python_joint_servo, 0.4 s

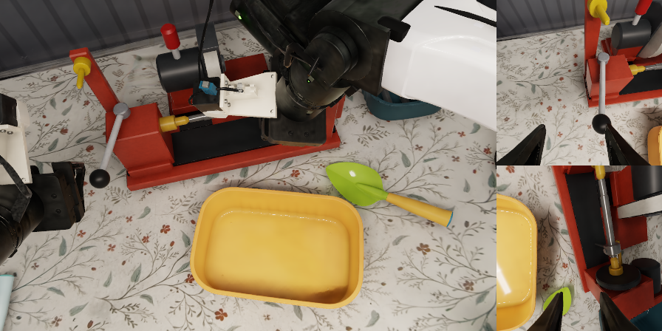R joints 32 101 94 -60 3 -44, 353 -84 191, 36 19 -92, 92 -26 30, 39. L joints -20 67 52 -25 -10 -5, 343 211 206, 77 -10 -63, -16 -99 -4, 62. Camera 61 -12 625, 48 -4 -88, -22 -97 -8
right.servo_j([0.564, 1.756, 1.646, -1.045, 0.052, -0.772])
right.gripper.move(0.039)
left.servo_j([-0.347, 1.164, 0.908, -0.432, -0.175, -0.095])
left.gripper.move(0.062)

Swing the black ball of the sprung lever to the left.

right.servo_j([0.642, 1.911, 1.876, -1.081, 0.134, -0.797])
right.gripper.move(0.040)
left.servo_j([-0.400, 1.232, 1.055, -0.672, -0.129, -0.127])
left.gripper.move(0.056)
